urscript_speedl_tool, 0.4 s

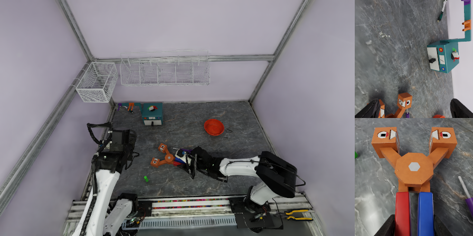R 18 814 321, -74 61 29, 37 1 93, 41. L -239 645 353, -13 74 66, 20 -64 74, 83. Camera 873, 0 78 63, 100 0 0

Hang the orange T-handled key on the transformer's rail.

speedl(in_tool([-0.047, -0.001, 0.032, 0.01, -0.01, 0.00]), a=5) # right
rq_move(255) # right
speedl(in_tool([0.073, -0.069, 0.029, 0.29, 0.14, -0.65]), a=5) # left
rq_move(33) # left
